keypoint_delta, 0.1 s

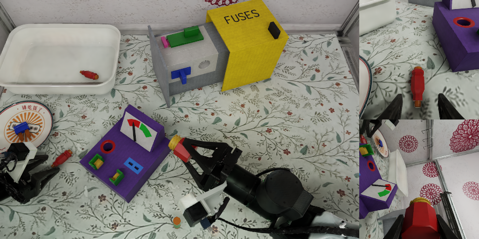R 18 501 208, -83 -3 55, 14 -98 16, 38. L -333 672 241, 60 49 64, 73 1 -69, 45. Camera 708, 0 87 49, 100 0 0

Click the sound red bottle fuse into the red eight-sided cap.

R520492520491474479479548472 L511516515488504511501503496
